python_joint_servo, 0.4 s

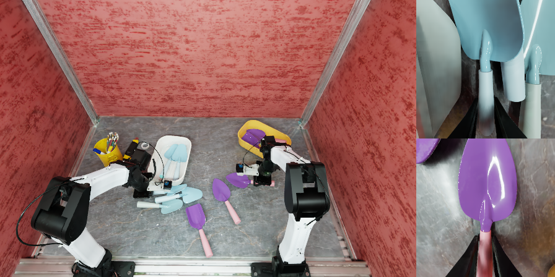R joints 2 111 74 -51 -12 -80, 350 -262 18, 2 18 -98, 99 -13 -1, 19. L joints -16 97 54 -36 8 74, 297 188 18, 14 -19 -97, -99 2 -14, 23. Camera -118 -45 892, 63 0 -78, 1 -100 1
right.servo_j([0.026, 1.943, 1.284, -0.884, -0.203, -1.401])
right.gripper.move(0.019)
left.servo_j([-0.286, 1.692, 0.948, -0.629, 0.146, 1.293])
left.gripper.move(0.023)

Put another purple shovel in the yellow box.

right.servo_j([0.025, 1.948, 1.307, -0.914, -0.194, -1.385])
right.gripper.move(0.000)
left.servo_j([-0.315, 1.499, 1.056, -0.929, 0.126, 1.265])
left.gripper.move(0.000)
